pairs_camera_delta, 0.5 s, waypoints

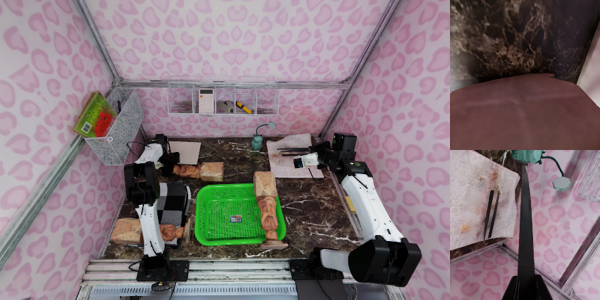R 368 0 799, -9 -25 96, -32 -91 -27, 15. L -268 106 1033, 22 49 84, 7 -87 49, 90. Camera 889, -1 -65 -76

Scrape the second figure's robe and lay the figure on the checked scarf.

R: position x=+0 y=+0 z=+0 rotation rx=+0.0 ry=+0.1 rz=+0.0 grip=-15 | L: position x=+1 y=+0 z=+0 rotation rx=-0.1 ry=+0.3 rz=-0.2 grip=-77
